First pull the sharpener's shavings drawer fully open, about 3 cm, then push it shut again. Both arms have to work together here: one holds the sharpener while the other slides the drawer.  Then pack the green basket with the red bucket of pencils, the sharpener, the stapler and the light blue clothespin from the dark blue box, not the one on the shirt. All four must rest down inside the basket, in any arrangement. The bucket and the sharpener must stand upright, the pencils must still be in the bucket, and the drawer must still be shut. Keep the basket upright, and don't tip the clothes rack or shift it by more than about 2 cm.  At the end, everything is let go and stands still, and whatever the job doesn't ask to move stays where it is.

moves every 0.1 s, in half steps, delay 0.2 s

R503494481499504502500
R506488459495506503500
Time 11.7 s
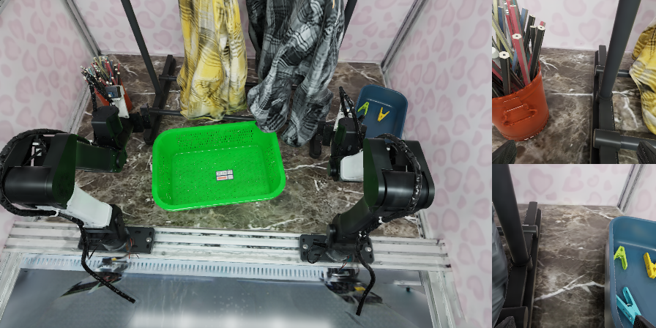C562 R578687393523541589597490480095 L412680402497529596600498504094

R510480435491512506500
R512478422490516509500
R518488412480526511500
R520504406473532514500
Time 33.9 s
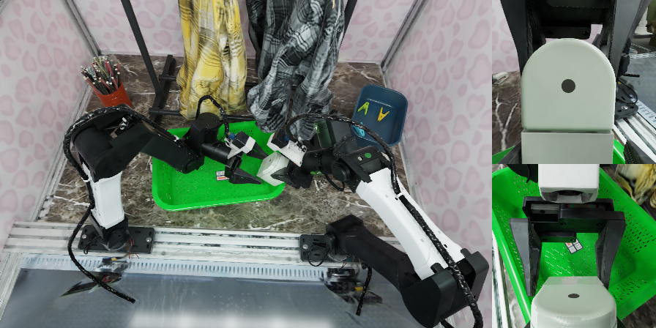C562 R520665339434570527539501592056 L516673339592507462462499408075

R504506493 L463474518
R503506495 L444464523502496499500
R503504497 L431454529504496499500
R491504506496510493490 L424460526506492498519
R484506517495522489490 L421470523502488501519
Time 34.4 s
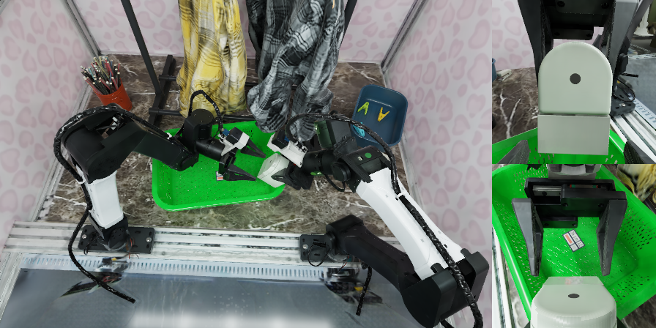C562 R521666339435571526539502592056 L511670342593507464464498407075

R475508529492536484490 L420484519502482506510
R475510546493548481490 L420486519502478506500
R476508558492558479490 L421486521502474508500
R478508564494562479490 L421490523502472508500
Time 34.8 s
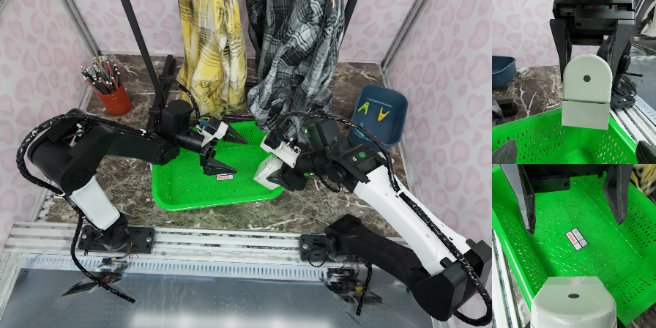C562 R517666338440575526544504590056 L498666347596508472472499404093

R480508563492564479490 L422492525500470508500
R480502563495564483490 L422496525500470508500
R481504559493564483490 L422498527499468511500
R483510552491562482490 L422498527499468511500
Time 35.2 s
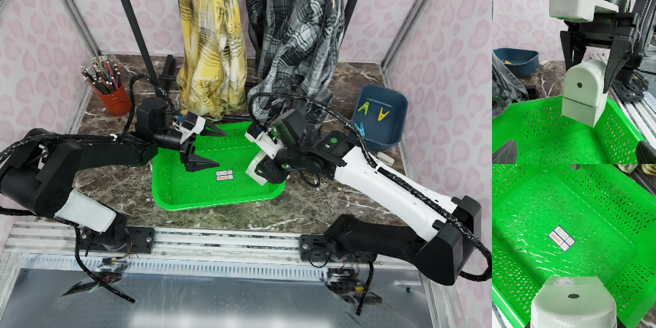C562 R512669343454584530561505579056 L487663350598511485485500401093

R486514547487562481490 L420500525499468511500
R487516545485560481490 L419502524497468511500
R488530540485560481490 L419504522494468510500
R491542536483556482490 L420504519492470510500
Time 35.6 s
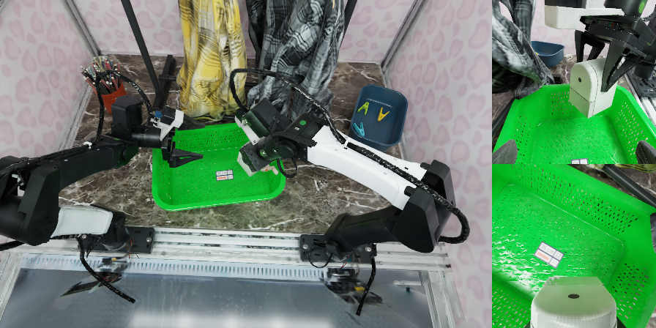C562 R505669351469589534580505560056 L474660355599514502502502400093

R500566523487544483490 L424502518494472510500
R508584516492534486490 L429498515494474508500
R515588509499522488490 L455492508497486505500
R514586507501512489490 L480488501
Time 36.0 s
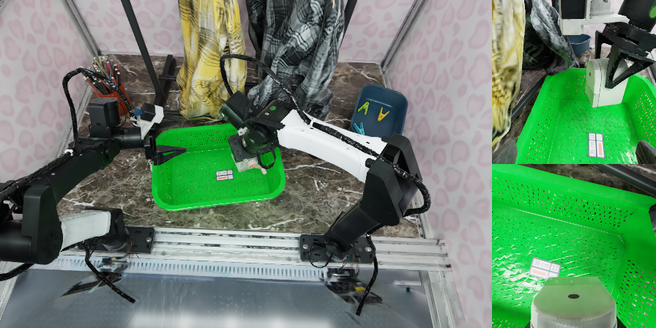C562 R500675357483594530593505536056 L459661361596519523523500403093

R512574507504508491490 L497488497
R509562510506504492490 L499486498
R509554510507504494490 L500484500
R511550510506502492490 L501484502
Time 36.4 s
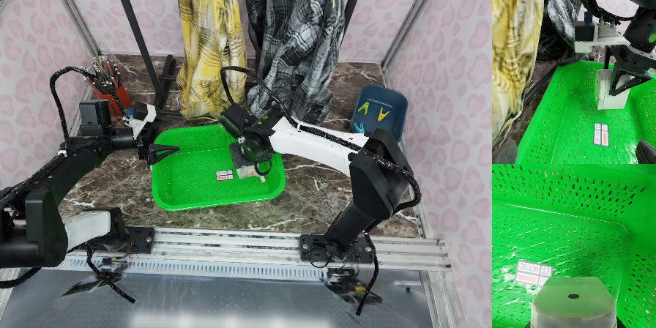C562 R501685356487595528595505530056 L455662361594522527528498404093

R512542507506502490490 L500486500
R514540507506502490490 L500490500
R516540504506502490490 L499494498
R519542503503502489490
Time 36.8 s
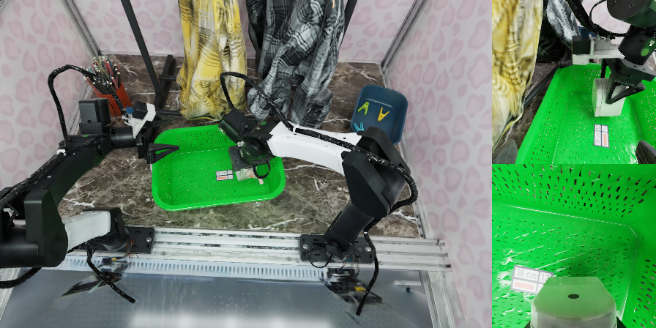C562 R500689357485595529595506530056 L455660362594521526527499404093

R519542503503502487490
R519542503503502489490
R519538501503502489490
R521532501503502489490
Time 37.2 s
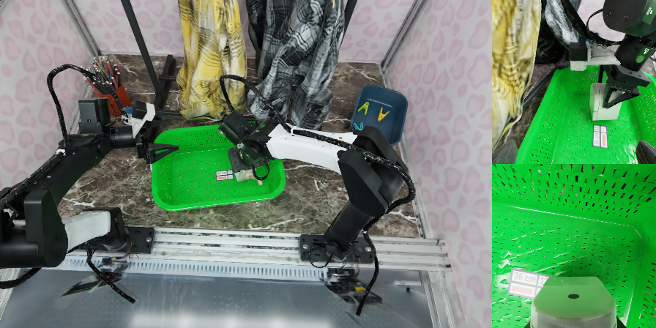C562 R500691357485594529595506530056 L455660361594521526527499404093

R519526503503502489490
R521524501503502487490
R523526500503502487490
R523526500503502487490
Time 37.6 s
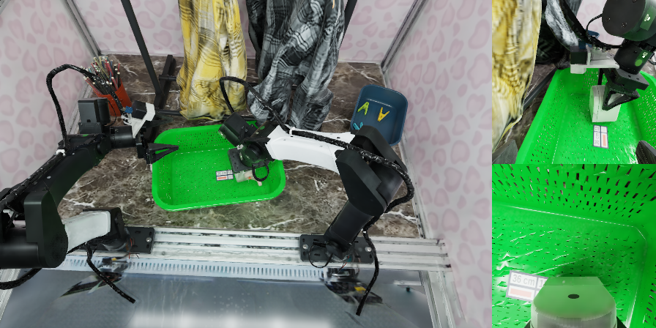C562 R499693357484594530595506530056 L455660361594521526527499404093

R520522499503502489490
R513512501502502491490
R505502503
R504502501
